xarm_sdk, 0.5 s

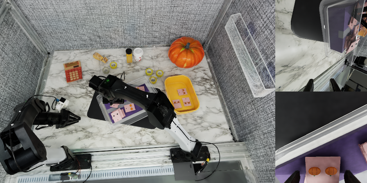R 304 74 77, 23 -3 -97, -6 -100 1, 60. L 194 266 101, 12 -76 -64, 12 -63 77, 24. Camera -87 -25 889, 47 -3 -88, -6 -100 0
right.set_servo_cartesian([303.9, 73.7, 77.1, 179.3, -13.1, -3.6])
right.set_gripper_position(551)
left.set_servo_cartesian([193.9, 266.2, 101.1, 129.9, 0.8, 9.6])
left.set_gripper_position(222)

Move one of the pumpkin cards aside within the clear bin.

right.set_servo_cartesian([304.3, 74.3, 76.5, 179.4, -13.2, -3.6])
right.set_gripper_position(351)
left.set_servo_cartesian([193.8, 266.2, 101.0, 129.9, 0.8, 9.5])
left.set_gripper_position(226)
